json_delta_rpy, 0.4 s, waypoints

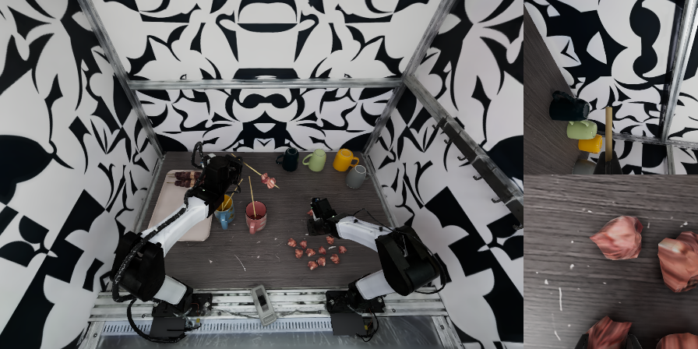R 286 -209 15, 40 4 -92, 12 -99 2, 28. L 445 107 280, 91 -33 -25, 20 -18 96, 3. Camera -128 41 909, 62 -2 -78, -2 -100 1

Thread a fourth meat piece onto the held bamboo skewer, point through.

{"right": {"position": {"x": 2.5, "y": 1.6, "z": 3.3}, "rotation": {"roll": 0.7, "pitch": -0.4, "yaw": 0.2}, "grip": 0.20}, "left": {"position": {"x": 0.0, "y": -0.2, "z": 0.0}, "grip": 0.00}}
